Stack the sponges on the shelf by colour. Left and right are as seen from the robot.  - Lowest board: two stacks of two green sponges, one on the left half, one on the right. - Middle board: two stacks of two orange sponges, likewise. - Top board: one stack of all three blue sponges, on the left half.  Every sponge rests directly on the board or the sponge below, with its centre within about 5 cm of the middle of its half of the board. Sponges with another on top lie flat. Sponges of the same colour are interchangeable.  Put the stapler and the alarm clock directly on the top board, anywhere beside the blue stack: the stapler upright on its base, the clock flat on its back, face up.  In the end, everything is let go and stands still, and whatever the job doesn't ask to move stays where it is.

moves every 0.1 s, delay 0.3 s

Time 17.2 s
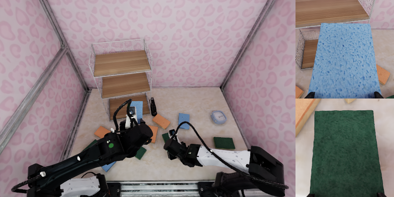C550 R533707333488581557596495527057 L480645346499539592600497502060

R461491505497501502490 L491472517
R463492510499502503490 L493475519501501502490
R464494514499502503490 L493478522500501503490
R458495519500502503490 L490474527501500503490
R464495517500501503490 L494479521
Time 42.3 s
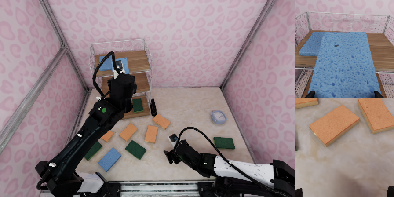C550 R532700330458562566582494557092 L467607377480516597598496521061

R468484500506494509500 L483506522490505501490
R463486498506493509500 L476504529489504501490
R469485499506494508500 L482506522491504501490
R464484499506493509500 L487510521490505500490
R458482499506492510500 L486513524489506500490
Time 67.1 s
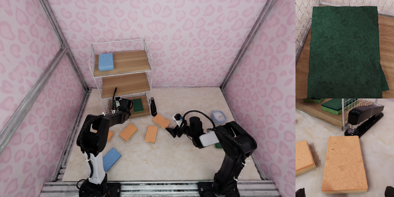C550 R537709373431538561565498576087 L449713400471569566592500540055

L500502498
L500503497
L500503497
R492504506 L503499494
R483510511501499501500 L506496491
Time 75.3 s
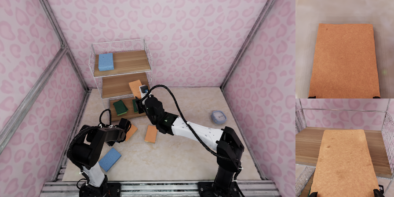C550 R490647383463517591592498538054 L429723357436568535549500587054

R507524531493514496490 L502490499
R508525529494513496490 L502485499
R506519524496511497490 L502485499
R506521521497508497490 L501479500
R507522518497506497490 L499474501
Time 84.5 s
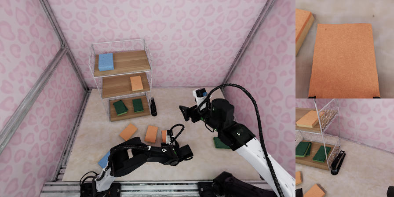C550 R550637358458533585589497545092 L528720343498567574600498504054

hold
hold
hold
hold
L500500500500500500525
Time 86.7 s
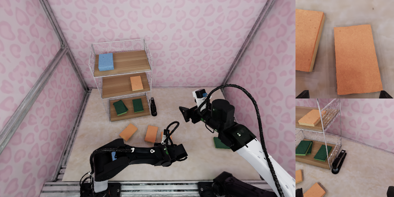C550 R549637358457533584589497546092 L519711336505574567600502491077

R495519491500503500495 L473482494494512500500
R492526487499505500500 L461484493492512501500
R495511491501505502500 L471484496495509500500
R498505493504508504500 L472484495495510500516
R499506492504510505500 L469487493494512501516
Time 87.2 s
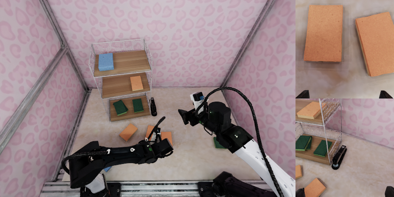C550 R548644356458537583588496546088 L505706334511580559598502478077

R496515487503510504500 L459487493492512502509
R498508492503509504500 L470487494494510501500
R500508494503510505500 L471489492494511502500
R499509493504511506500 L468492490493512503500
R496515488503510506500 L458491490492511503500
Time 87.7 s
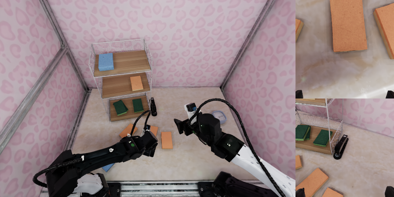C550 R544654350463540584590494543088 L491700334516584552595501469091

R498509493503509505500 L469490491494509501500
R500507494503510506500 L471491488494511501500
R499509493503511506500 L468494487493512502500
R495519488502511505500 L459492487493511503500
R498515493502510504500 L471493489495510502500
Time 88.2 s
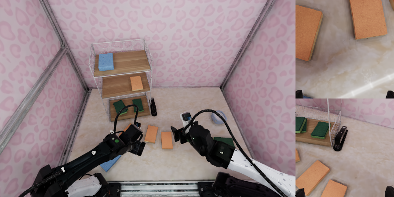C550 R541663345469541586593493536088 L478697333517588544592502461091

R499515494502511505500 L473494486495511502500
R499515493502511506500 L470495486495512502500
R495521489502511505500 L461493486495511501500
R498517492502509504500 L473492488497510500500
R499517493502510504500 L476495486497511500500
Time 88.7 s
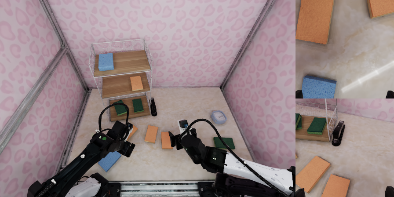C550 R539672340475540588595493530088 L464696330516592535588503453091

R499517493502511505500 L475496485497512500500
R496523489502511505500 L465496485497510501500
R499519493502510504500 L476496487498510500500
R501522492502511504500 L481501485498512500500
R499524492503512505500 L481505484499512499500
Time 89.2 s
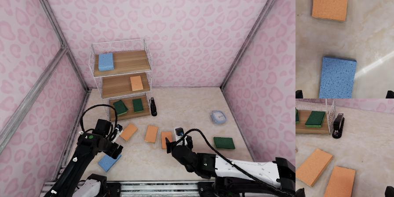C550 R535681335481540590597493524088 L448696327514595528586502449091

R498526490503511504500 L479507484499509499500
R500529492503511504500 L488510485500508499500
R502525495504512505500 L499510488501509498500
R502522497504511504500 L503510491501507498500
R502519497504510504500 L503508494502504498500
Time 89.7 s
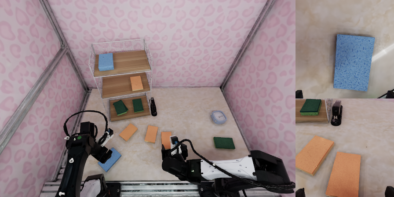C550 R532694330488541590598493516088 L436698322513596523583502444091

R501507499504508504500 L503503499503503498500
R500502502504507504500 L504503500503501498500
R499500504504506504500 L505503502503501497500
R500501505504506502500 L506505501503500497500
R500502505504506501500 L507504501503500497500
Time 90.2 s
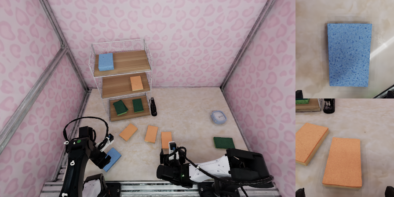C550 R532705328495541591600494508088 L435703318514597520579501438091

R500501506504505501500 L507503501504500497500
R499501506504505501500 L507502502503500497500
R500501505504505501500 L507503502503499497500
R501500505504505501500 L507501502503499497500
R502496505504504501500 L506499502503498497500
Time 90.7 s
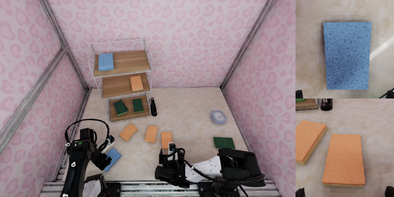C550 R531708328498541591600496505088 L436706317514597520578501437091

R502493505504504501500 L505497503503498497500
R502493505504504500500 L504497503503498497500
R503493505504504499500 L504497503502498497500
R503493505504503499500 L504497502502498497500
R504495504504503498500 L504498502502498498500
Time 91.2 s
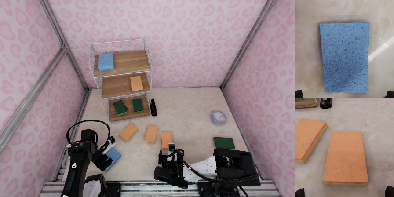C550 R530710328498541591600497503088 L436707317514597520577502437091

R504498502502502497500 L503498502
R503499501 L502499501
hold
hold
hold
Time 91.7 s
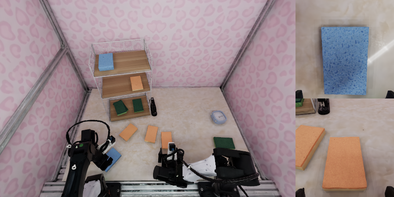C550 R530708329501538592600498500088 L437706317516596523578502438091

hold
hold
hold
R498506510 L501513502
R496512519500501501500 L502525504
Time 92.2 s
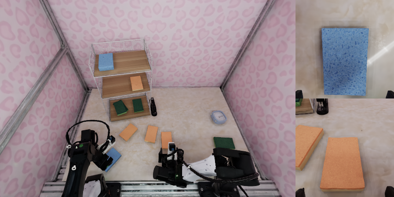C550 R531708329502538592600496500088 L438706318516596523579502438091

R496520520 L502533504
R495526514 L499533507
R494525507499496500500 L497527510503499501500
R493523504499496502500 L497522511504500501500
R493519502498496502500 L497517511504500501500
R494517501498496503500 L497514509504500501500
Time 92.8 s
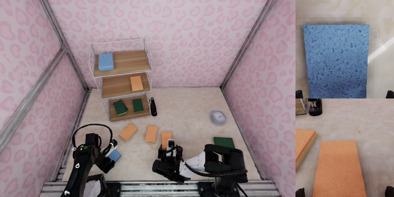C550 R532713336507536593600495495088 L439717316517596520578499438091

R495513500498496502500 L497508508503500501500
R496510499497496502500 L498503506
R497507498497496501500 L498502504
R497506497497497501500 L499501502
R498507497497497500500
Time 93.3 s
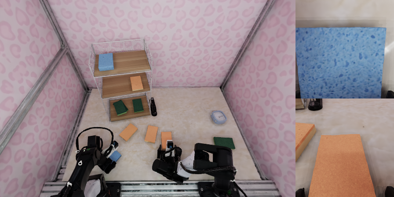C550 R531718338506535593600496495088 L439723318517596522578501438091

R499507497497497500500
R499506497497497500460 L499501500500500500460
R500504498498498500460 L499500500500500500460
R499502499499499500460 L499500498499500500460
R499500499500499500460 L500499498499500500460
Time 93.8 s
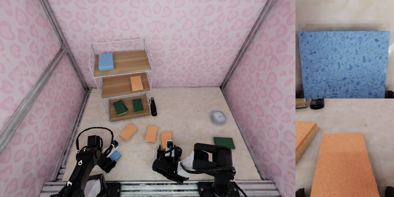C550 R530719337504536593600497497078 L439724319517596524578502438083

R499497500500500500460 L500496498499500500460
R500495500500500499460 L500494498499500500460
R500490500 L499489499
R500486500 L499484498
R500476500 L499475500
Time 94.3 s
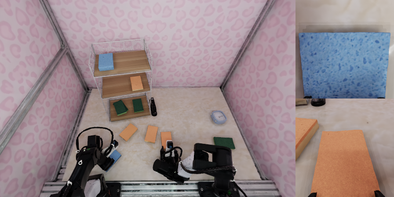C550 R530720337503537593600497498054 L439724319517596524578502438062

R499467500 L499467502
R498471501 L499473503
R497480501 L500483500
R498490500 L500492497
R498493500 L500494499
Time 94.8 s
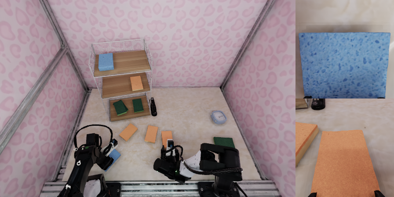C550 R531715337503538592600496499054 L438718319517596523578501438062

R497492501 L499493502
R496491501 L499493503
R496491501 L499493504
R497492501 L499494504
R499494501 L499497502
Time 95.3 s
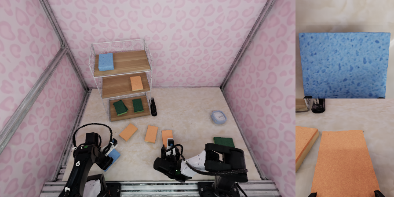C550 R531713337503538592600495499054 L439716318517596521578500438062

R500497501
hold
hold
hold
R492487505502499501490 L500497507
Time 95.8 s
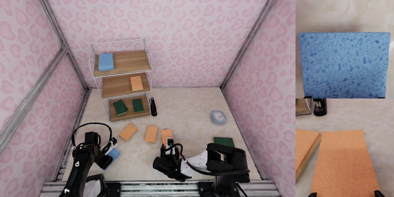C550 R530711337503538592600496499054 L438715319517596523578501438062

R483476510504497501490 L499494513
R477468514505495501490 L499491518
R472465516506495501490 L499492522
R471466516506494500490 L499493524
R467466516506494500490 L500494525
R475475512504495499490 L500495520
R474475512504495500490 L500496521
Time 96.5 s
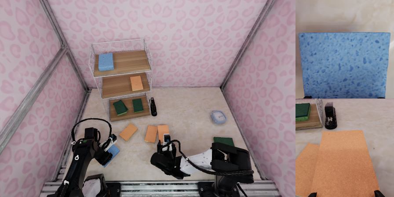C550 R524702341499534594600497502054 L438712323517596521578500437062

R472476511504494500490 L499497522
R467472513505493500490 L499497526
R472480511504494501490 L499498521
R471482511504494500490 L499498521
R469484512505493499490 L499498521
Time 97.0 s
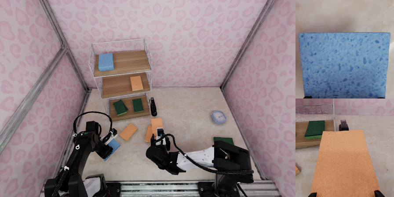C550 R514691346495527596600497506054 L438710331517596521578500437062

R463479513505492499490 L499498526
R469483511504493500490 L500499521
R468481511505493501490 L500500521
R467481513505493501490 L500501521
R462478515506493501490 L499501525
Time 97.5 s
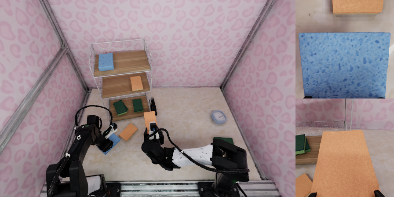C550 R504680351490521597599497511054 L437709339518596521578500437062

R468483512505493501490 L499501521
R468482513505493501490 L499502521
R466482515505493501490 L499504521
R460477518506492502490 L499505525501499501490
R468484514505493502490 L500504520
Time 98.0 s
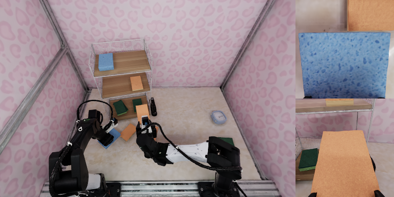C550 R495671355486514598599497515054 L437708347518596522578500437062

R468485515505492501490 L500505519
R466485517505492501490 L500506518
R460480522505492501490 L499508521
R467486517504493501490 L500506517
R468488518504493500490 L500506515
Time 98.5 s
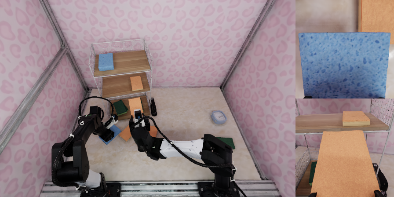C550 R485663361482509598598496518054 L437709354518596522577500437062

R466492520503492499490 L500507514
R460492526503492498490 L500509516
R468498520502492498490 L500509513
R468501522501492497490 L500509512
R466503524501492496490 L500509511
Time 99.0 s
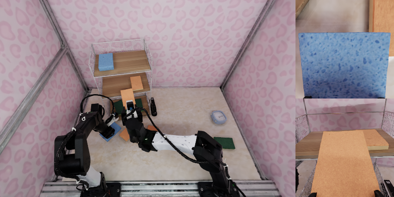C550 R475653370479502598598499521054 L436711359518596522577500437062

R461500529501492497490 L500510512
R463505532500492497490 L500512512
R466511531499491496490 L500513511
R472515522499492495490 L500511509
R476520519499492495490 L501511507
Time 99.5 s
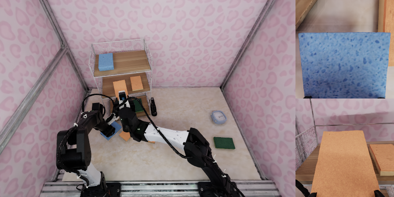C550 R465647380476499597597500524054 L436714362518596522577500437062

R477522516500492496490 L501511505
R479519513500493497490 L501511504
R483520513500494498490 L501513502
R485519512500495498490 L502515500
R486516511501495499490 L502515498
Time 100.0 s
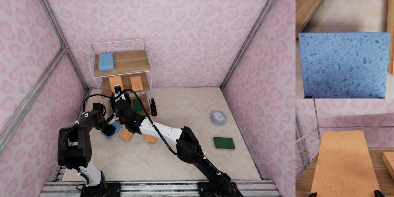C550 R459648390473501596596499527054 L436717365518596523577501437062

R487514508501495499490 L502514497
R488515508501495499490 L502515495497499501490
R488514508501495499490 L502515495497499501490
R488514509501495499490 L502516494497499501490
R488516510501495499490 L502517494497499501490
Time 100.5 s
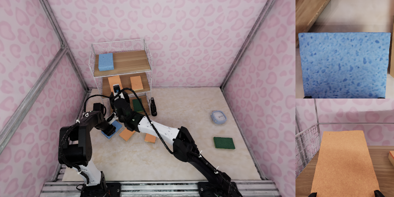C550 R457651393472501596596497528054 L436718366518595525577502437062

R488516508501496499490 L501516494497499501490
R489515506501496499490 L501514494497499501490
R490513503500496499490 L502512494497499501490
R491511502501495499490 L502511494
R491509502501495500490 L501511494
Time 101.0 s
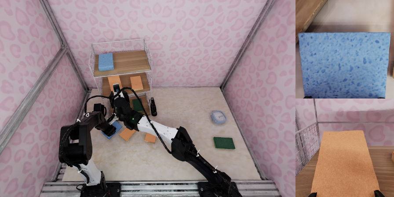C550 R456652396471501596596497529054 L436720366518595524577502437062

R491509502501495500490 L501511494
R492508502501496500490 L501510494
R494507502 L501506497
R497501501 L500502499
R498501501
